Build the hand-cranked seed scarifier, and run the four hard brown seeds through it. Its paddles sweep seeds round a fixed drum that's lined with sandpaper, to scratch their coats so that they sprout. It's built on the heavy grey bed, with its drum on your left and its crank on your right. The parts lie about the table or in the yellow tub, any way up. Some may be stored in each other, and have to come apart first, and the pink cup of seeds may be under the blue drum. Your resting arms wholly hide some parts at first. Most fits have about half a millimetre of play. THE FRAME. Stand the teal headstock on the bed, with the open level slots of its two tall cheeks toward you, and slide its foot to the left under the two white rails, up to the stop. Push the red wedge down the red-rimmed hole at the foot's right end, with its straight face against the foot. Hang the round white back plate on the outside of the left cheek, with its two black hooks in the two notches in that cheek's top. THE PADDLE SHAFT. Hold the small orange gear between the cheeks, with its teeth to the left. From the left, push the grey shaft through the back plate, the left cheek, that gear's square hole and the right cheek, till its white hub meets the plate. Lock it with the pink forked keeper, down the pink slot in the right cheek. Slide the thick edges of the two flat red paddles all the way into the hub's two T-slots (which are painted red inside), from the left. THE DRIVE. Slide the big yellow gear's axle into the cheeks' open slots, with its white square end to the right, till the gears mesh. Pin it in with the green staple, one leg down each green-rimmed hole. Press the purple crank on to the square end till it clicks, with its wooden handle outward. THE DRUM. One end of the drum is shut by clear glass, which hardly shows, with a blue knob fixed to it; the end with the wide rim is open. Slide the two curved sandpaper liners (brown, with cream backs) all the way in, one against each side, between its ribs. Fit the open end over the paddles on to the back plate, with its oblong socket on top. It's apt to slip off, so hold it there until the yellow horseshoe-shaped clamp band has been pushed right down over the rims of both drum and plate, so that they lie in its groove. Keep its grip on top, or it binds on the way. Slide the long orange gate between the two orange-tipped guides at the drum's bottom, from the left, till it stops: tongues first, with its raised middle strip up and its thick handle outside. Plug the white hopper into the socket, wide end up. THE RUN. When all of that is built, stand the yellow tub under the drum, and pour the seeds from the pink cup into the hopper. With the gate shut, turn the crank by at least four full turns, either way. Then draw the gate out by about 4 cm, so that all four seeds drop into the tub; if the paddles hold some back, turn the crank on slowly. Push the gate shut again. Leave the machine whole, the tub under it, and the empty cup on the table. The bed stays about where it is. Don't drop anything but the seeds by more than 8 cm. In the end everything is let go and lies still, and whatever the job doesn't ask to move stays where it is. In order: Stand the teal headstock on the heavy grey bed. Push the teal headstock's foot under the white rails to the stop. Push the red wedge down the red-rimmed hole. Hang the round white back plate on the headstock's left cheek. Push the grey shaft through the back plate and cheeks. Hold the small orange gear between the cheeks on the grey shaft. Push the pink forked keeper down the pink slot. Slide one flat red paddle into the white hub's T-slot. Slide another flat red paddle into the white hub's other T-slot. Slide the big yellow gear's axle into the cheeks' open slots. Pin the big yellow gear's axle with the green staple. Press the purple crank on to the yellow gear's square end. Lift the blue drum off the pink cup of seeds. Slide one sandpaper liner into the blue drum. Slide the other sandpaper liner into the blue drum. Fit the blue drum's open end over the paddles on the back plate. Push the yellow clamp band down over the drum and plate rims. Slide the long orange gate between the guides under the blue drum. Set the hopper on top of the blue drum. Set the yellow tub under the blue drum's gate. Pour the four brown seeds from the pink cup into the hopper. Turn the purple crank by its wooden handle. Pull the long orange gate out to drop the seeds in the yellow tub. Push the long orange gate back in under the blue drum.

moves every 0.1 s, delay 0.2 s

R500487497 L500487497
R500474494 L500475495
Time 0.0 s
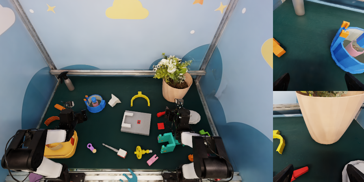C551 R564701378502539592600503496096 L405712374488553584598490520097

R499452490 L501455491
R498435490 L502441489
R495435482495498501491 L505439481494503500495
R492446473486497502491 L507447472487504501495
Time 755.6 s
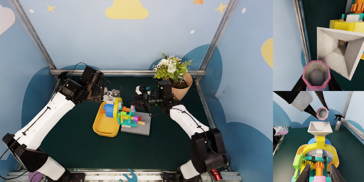C551 R496662363404523515515498599037 L456650372515575564493566425037

L506482498493501470490
L507482499494501470490
L508483498494501470490
L509487498493501470490
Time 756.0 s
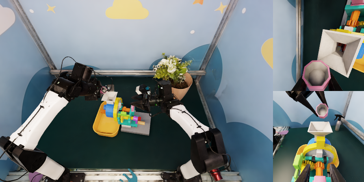C551 R496662363404523515515498599037 L455649372531575558507559420037

L509489498493501471490
L509489499493501471490
L509487499495501474490
L508484499497502477490
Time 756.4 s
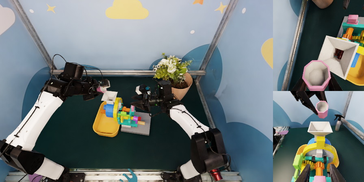C551 R496662363404523515515498599037 L455649371550569552524547415037

L507484499499502484490
L506485500501502489490
L504487500502501493490
L502489500502501495490
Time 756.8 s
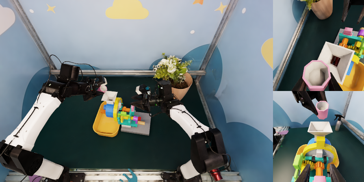C551 R496662363404523515515498599037 L456648371562562548531537413038

L501491500501500496490
L501491500501500496490
L500492500502500497490
L499493500
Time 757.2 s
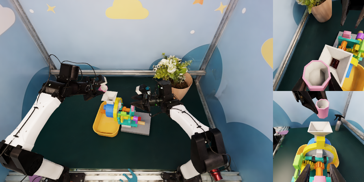C551 R496662363404523515515498599037 L457647371564560548531537412038

L499496500
hold
L500503501
L500503501
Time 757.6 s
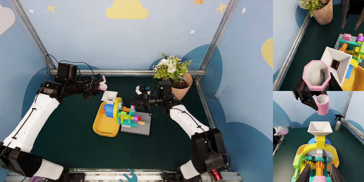C551 R496662363404523515515498599037 L457645371566557549532538413038

L500503501
L500503501
L500503501
L500503501
L500502501
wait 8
R509505496501500497500 L491499505499497497490
R519509491502501493500 L482497509499494493490
R531515485503502490500 L472494513499491489490
R538517480504502487500 L468492513499491486490
R531518481503501488500 L477486508501494487490
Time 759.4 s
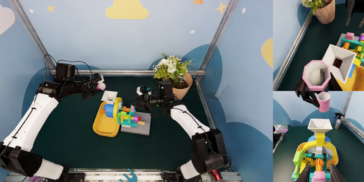C551 R498663363405525516516496599037 L453646373565557551537535414038

R531523480502501487505 L479487508502494486490
R533527478501501486505 L478491509503493485490
R529525480501501487500 L481494507502494486490
R524525480501500488500 L482502510503494487490
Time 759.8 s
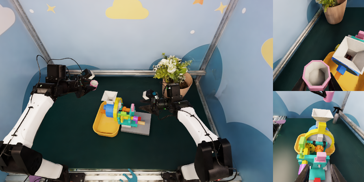C551 R509666359408534520517489598040 L443648379564551557550528418038

R518527480501500488500 L487506511505495488490
R518530481501500488500 L486513512504495488490
R513531483502501488500 L484515514505495488490
R508530486502501488500 L484514517506495489490
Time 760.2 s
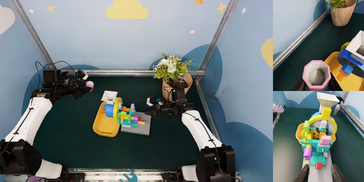C551 R516672354413543522517484597041 L436655382564546561560519423038

R503531487502501489500 L486517518506495489490
R500529490503501490500 L487521519505495490490
R497528491503500491500 L488525519505495490490
R496525494504501491500 L488524519505495490490
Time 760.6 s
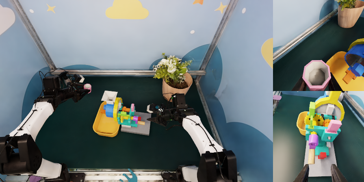C551 R519681350418552524517481597041 L430665386563540566568512428038

R496523496504501492500 L491526517505496491490
R496522496504501492500 L493526516506496492490
R497519497504502494500 L495523513506497494490
R499512499503502496500 L499524511506497495490
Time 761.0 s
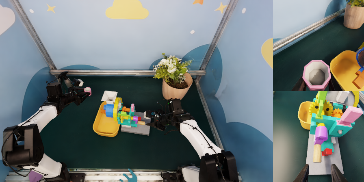C551 R517689347423558525514477596041 L426678391562536570573505432038

R500506500502502498500 L502525510507498495490
L504522509506498496490
L505526509506498497490
R499502498 L505526509506497497490
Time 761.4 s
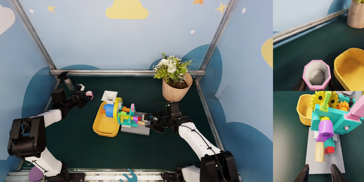C551 R517692347425561528514474596041 L425691393562532572576501435038

R499502497 L505523509506497498490
R499502497 L506527508505497498490
R499501498 L505524509506497498490
L504521508506498498490
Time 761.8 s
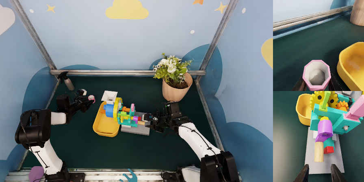C551 R517693347426561528514473595041 L426703395561530573577498437038

L504519506505498499490
L504512506506499500490
L505509505506499500490
L504505504505499500490
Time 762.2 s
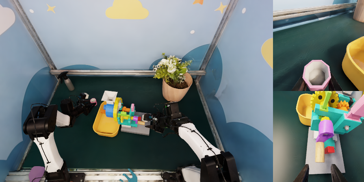C551 R517693347426561528515474595041 L427713396560529574578496438038

L504504503504499500490
L504503502503500501490
L504506502
L504508502
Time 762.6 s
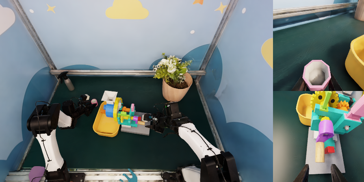C551 R517693347426561528515474595041 L427716397560526576579498438038

L504506502
L504505502
L503504503503500501490
L503503503503499501490
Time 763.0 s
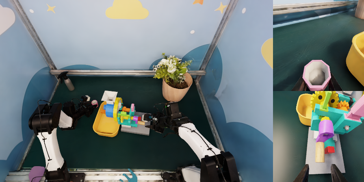C551 R517693346426561528515474595041 L427719397560527575579497438038

L503501503
L503500503
L503500502
L503500502
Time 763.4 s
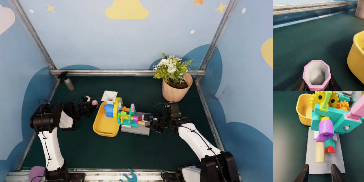C551 R517693346426561528515474595041 L427720397560526576579498439038

L503500502
L503500501
L501500501
hold
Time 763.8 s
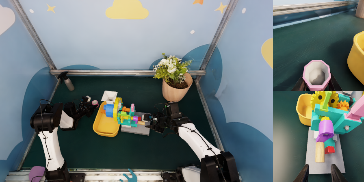C551 R517693346426561528515474595041 L428720397559526576579499439038

hold
hold
L500500500500500500521
L500501500500500500521
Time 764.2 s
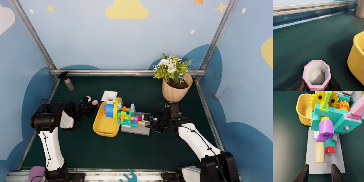C551 R517693346426561528515474595041 L428720397559526577579500439038

L500501500500500500519
L501501499
hold
hold
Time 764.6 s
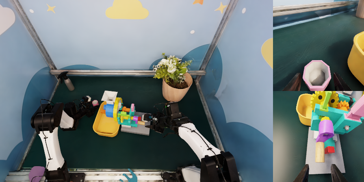C551 R517693346426561528515474595041 L428720397559525577579500439057

hold
R490508504 L492495491
R481516508 L483489482
R476521511 L477482473498499499500
R479522515 L473470470498499498500
R488511515501503500500 L484469478494498497500
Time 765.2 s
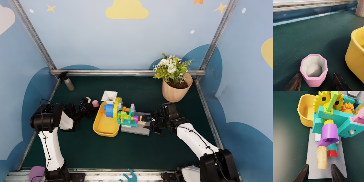C551 R514694346425561527513473596041 L428721395559527576579498439057

R495503513502504501500 L497478484488498495500
R499499509501503501500 L504490488482497493500
R500500506 L504498488477495491500
R500501504 L503500490476493490500
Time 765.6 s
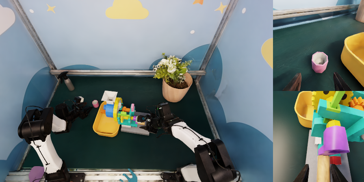C551 R509700348426562526512474596041 L420712389556528578582496443057

R500502504 L502496492476492490500
R500502504 L501492495477491491500
R500501503 L501490495477491491500
R500500502 L501491494477491491495
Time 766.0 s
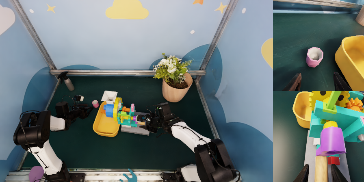C551 R509699349425561527513474596041 L422712386555540574584475451057

R500498502 L501493492476491491495
R500498502 L501493491476491491500
R500498501 L502492490476491491500
R500498501 L502490490477491492500
